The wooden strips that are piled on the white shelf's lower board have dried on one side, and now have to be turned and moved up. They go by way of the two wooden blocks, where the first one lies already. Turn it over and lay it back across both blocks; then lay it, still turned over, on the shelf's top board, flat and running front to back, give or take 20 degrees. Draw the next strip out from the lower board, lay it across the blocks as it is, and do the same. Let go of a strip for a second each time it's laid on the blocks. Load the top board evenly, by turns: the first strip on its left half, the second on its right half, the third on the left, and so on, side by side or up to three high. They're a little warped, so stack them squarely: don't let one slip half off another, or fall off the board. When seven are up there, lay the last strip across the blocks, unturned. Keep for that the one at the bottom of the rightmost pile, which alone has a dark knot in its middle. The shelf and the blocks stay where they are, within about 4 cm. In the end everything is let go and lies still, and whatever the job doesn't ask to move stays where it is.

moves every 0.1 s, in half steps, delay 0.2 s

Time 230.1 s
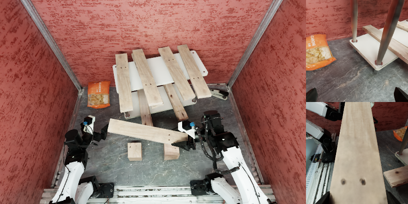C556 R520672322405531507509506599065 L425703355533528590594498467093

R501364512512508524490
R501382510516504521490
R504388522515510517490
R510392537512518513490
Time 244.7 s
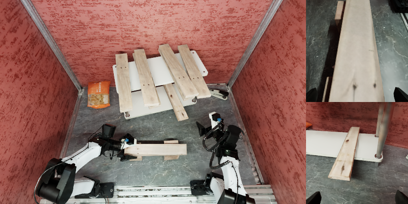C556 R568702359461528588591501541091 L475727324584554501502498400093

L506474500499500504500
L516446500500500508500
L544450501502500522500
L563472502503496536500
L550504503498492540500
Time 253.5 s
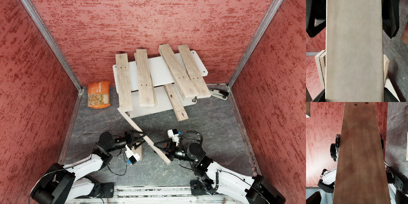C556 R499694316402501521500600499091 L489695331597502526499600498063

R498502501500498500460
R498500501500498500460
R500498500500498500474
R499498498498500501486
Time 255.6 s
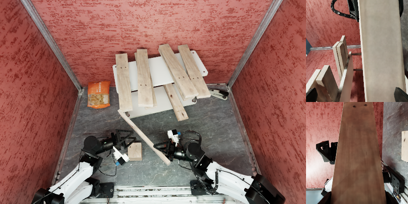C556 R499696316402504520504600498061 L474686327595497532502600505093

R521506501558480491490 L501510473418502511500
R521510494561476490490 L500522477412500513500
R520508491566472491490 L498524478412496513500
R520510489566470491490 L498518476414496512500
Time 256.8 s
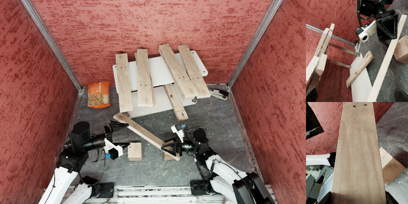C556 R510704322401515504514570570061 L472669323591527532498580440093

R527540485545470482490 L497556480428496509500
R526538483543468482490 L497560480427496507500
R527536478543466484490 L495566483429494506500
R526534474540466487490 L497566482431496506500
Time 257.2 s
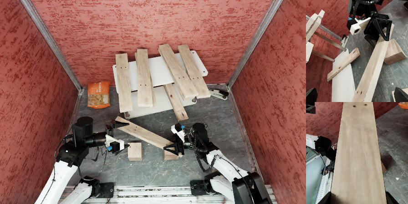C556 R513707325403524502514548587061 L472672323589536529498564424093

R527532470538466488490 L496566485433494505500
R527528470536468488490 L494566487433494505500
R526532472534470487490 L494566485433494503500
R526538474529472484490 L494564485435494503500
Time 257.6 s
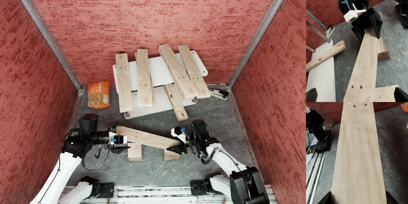C556 R517712327407536499505516599061 L472683326586548520500539408093

R520556474513478480490 L495568483436494502500
R514566476500486475490 L497574480438494500500
R507552473487490483490 L498560476448496499500
R505540472482494488490 L498562469458500497500
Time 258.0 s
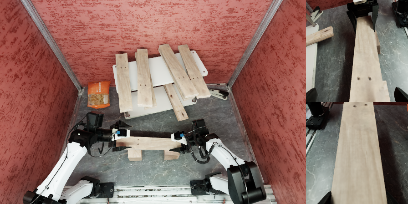C556 R520717328411546499497496600061 L471691328583554514503520402093

R500530469480494493490 L499560465465502495500
R500524467478496495490 L499562465470502496500
R498522468477496498490 L500554469471502493500
R498518468475496498490 L503544472475502492500
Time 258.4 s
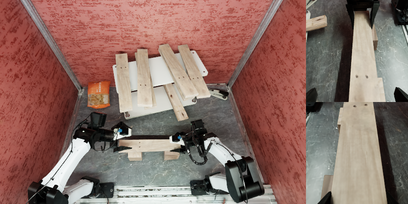C556 R521724329417556501495492600061 L470700328582557509505509401093

R497516466473496501490 L503534472478502494500
R497510466474496503490 L503530470478504494500
R497504466475496507490 L502530468478504494500
R497502464475496507490 L501534467476504494500
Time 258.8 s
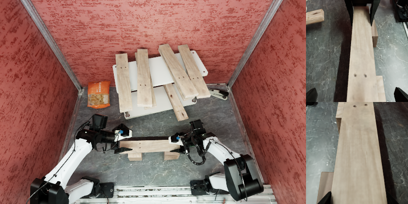C556 R521726330419558501495492600061 L470703329582557510506508401093

R497502464475496507490 L501538465476504494500
R497502464475496507490 L501534467478504494500
R497502464475496507490 L501528467478504494500
R497500466477496506490 L501522467478504494500
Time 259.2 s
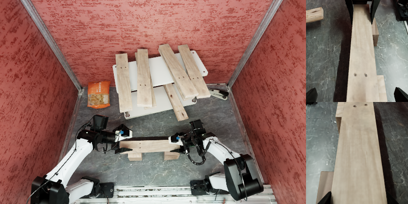C556 R521726329419558501495492600061 L470706329581557509506508400093

R497498472483498507490 L501520465478504494500
R496496478487498506490 L501520465478504494500
R496496486493498506533 L500520463476504494500
R497496490495500503533 L502514468480504493500
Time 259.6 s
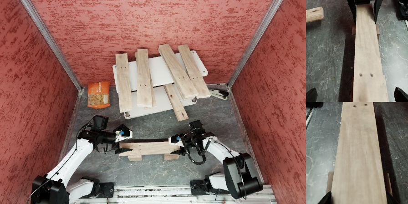C556 R521727327418558496495499600061 L470707329582557509506508400093

R501502496498500501522 L502506475484502494500
R506512500500504494500 L502502483489502497500
R509514502502504491500 L501500489493500498500
R509514504502504491500 L501498496
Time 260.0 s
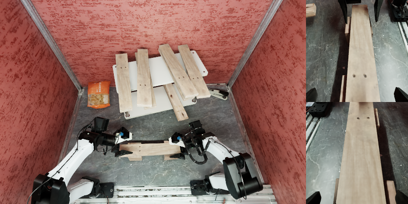C556 R520725325415552492492503600092 L471709325583556503505499400093

R507514504502504491500
R507514504502502491500
R507512504502502493500
R505508505
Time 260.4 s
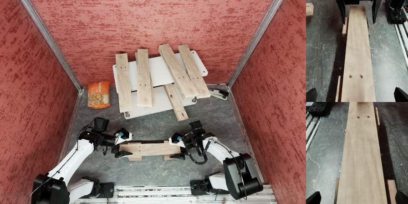C556 R520725325416553493493503600092 L471709325583555502505497400093

R503504503
hold
hold
hold
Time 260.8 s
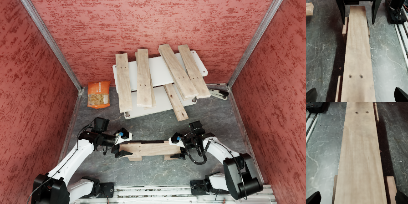C556 R521726325417555494494502600092 L471709325583555502505497400093

hold
R500474500
R498448499
R486414504502514501500
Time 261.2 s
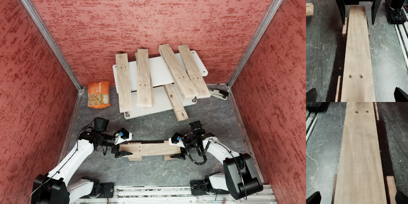C556 R521726325417555493494503600092 L471709324584555503505497400093

R475388509505530505500
R467388507504544507500
R463394516500554508500
R462402527496562509500
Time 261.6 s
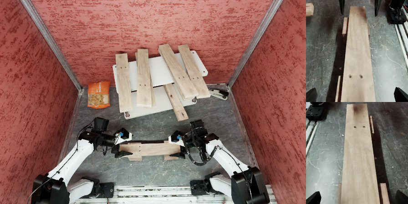C556 R518712324416554503501496600092 L471709324584555503505497400093

R464404534496568509500
R464396545501572512500
R464380553506574515500
R466372561511576518500
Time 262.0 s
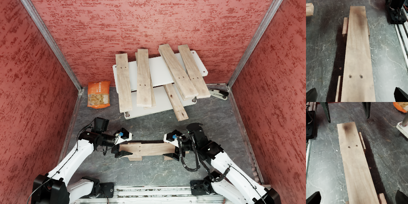C556 R511701322419555521524498597092 L471709324584555503505497400093

R469368564513578519500
R470370568514578521500
R475374571511580520500
R480376572513578519500
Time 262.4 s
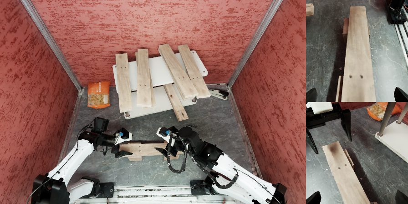C556 R504686326427551545550494587092 L471709325584555503505497400093

R482372571514578521500
R484372573514576523500
R486372572514576523500
R488374571516574523500
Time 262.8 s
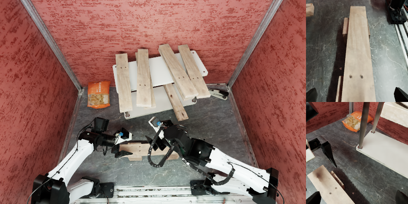C556 R496671334443547567573492567092 L471709325584555503505498400093

R487376568516572521500
R490378565516572521500
R492382562515570519500
R500410564513560517500
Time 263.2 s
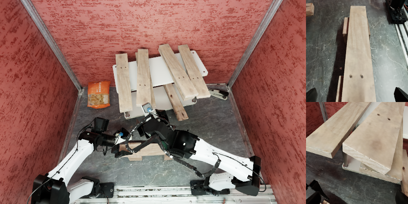C556 R489655344464540584591493541092 L471709325583555503505498400093

R510440560511548511500
R518466553508538508500
R517470549508530508500
R515468542509526510500
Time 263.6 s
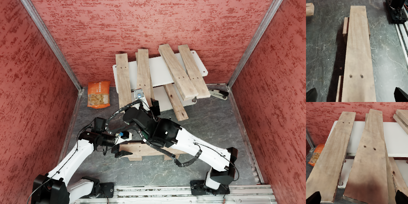C556 R485646352482536591598495521092 L471709325583555503505498400093

R513472534509518510500
R512476528509514510500
R513480527509512510500
R509482527509510510500
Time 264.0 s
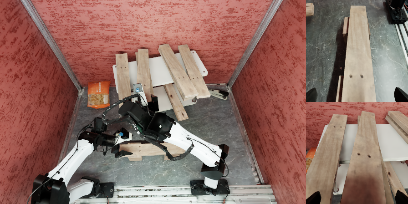C556 R485645357488536592599495515092 L471709325583555503505498400093

R503482528509508510500
R497486528509508510500
R496488524508506508500
R492488519506506509500
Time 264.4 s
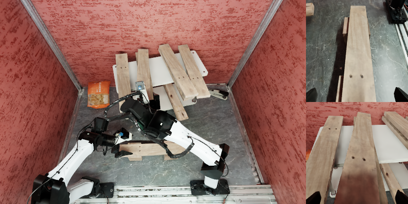C556 R487645360490536593599496512092 L471709325583555503505498400093

R495484514507504511500
R497482511507504511500
R499478511507504511500
R499476511507504513500
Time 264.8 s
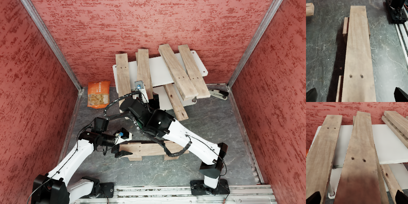C556 R487646361491536593599494512092 L471709325583555503505498400093

R498478509507504511500
R498482507506504509500
R499486504505502505500
R502492501
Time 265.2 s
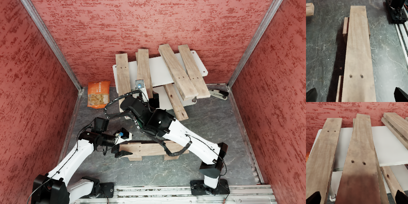C556 R486645362490534594599498511092 L471709325583555503505498400093

R504494501
R504498501
R504500499
hold
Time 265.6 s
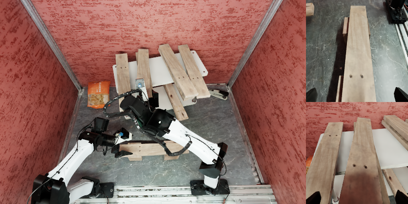C556 R486644363490532594599500511092 L471709325583555503505498400093

hold
hold
hold
R504522499500502500500
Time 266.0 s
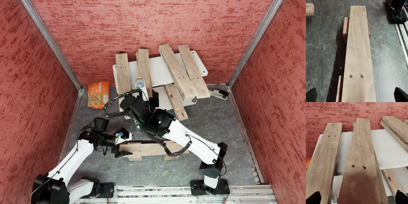C556 R486643363491532594599499510092 L471709325583555503505498400093

R504544501500504500500
R510560499
R518548499502502506500
R531516498504498514500
R539500500503492512500
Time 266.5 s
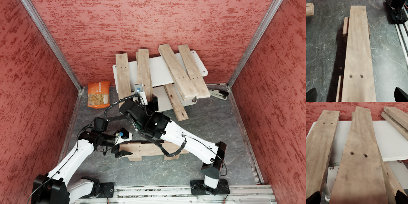C556 R486655363494534594599494509092 L471709325583555503505498400093

R529508501502492508500
R512526497499490502500
R495528495498490501500
R491524496495492497500
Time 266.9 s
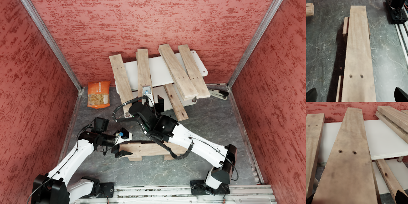C556 R492655364492530595600500508092 L471709325583555503505498400093

R493518496495492497500
R495514495495492497500
R495514495495492497500
R495516495495492497500
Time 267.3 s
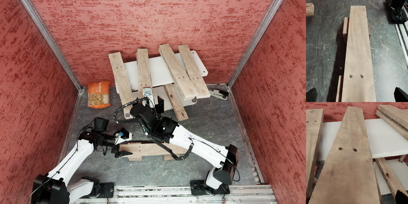C556 R492656364492530595600500509092 L471709325583555503505498400093

R497514495495494497467
R498510494495496497467
R503504495498498499483
R503502497498500499494
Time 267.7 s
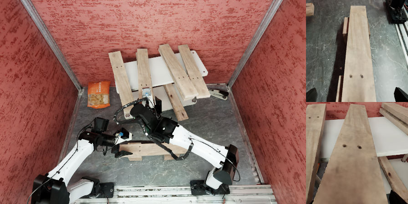C556 R491658364489531594599499512066 L471709325583555503505498400093

R503502497498500499494
R501502498498500501494
R512502499498494499504
R521502501498490499500
R528502503499486498500
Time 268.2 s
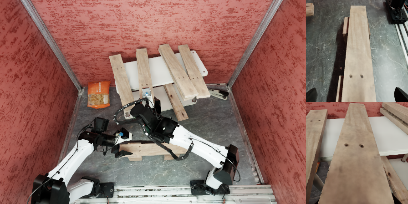C556 R491658364488532594599500512066 L471709325583555503505498400093

R531502508499484498500
R532502512502484499500
R533502516502486499500
R525502516503492497500
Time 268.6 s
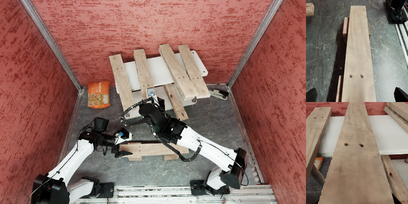C556 R495658363478533592597501523066 L471709325583555503505498400093

R525502518503496497500
R525502518503500497500
R528502520504498499500
R525502518
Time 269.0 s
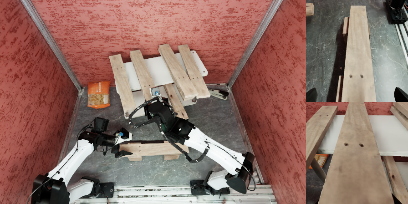C556 R498658363470534589595500532066 L471709325583555503505498400093

R528502520502502499500
R530502519502504499500
R532502520502504499500
R528502520504506499500
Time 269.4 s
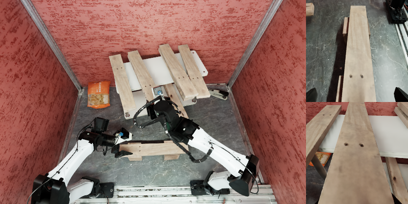C556 R500658363465534587593501537066 L471709325583555503505498400093

R525502518504510499500
R524502519504512499500
R522502519502514499500
R522502519502514499500
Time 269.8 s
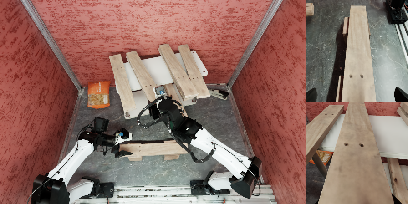C556 R500658364462534586592501540066 L471709325583555503505498400093

R522500519502514499500
R522500519502514499527
R521502517502514499527
R514500513502510499516
R495496503
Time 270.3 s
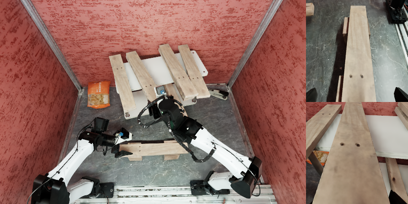C556 R504659366467534588594500535092 L471709325583555503505498400093

R492494500
R490494501
R489494499
R489494499
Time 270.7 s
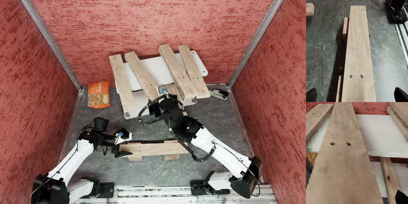C556 R505659366469534589594499533092 L471709325583555503505498400093

R489492497
R491490496
R491490498
R494490500
